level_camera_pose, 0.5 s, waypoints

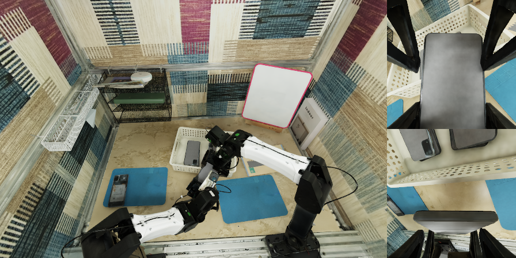R 59 719 378, -36 93 2, 87 34 -34, 73. L 31 753 336, 18 48 86, 86 35 -37, 76. Camera 879, -2 76 65, 100 2 0
R515680344464593502587534466073 L508688334518548586586535463076

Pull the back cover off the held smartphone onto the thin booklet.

R515680345465594502587533464092 L508688334518547587586534463060
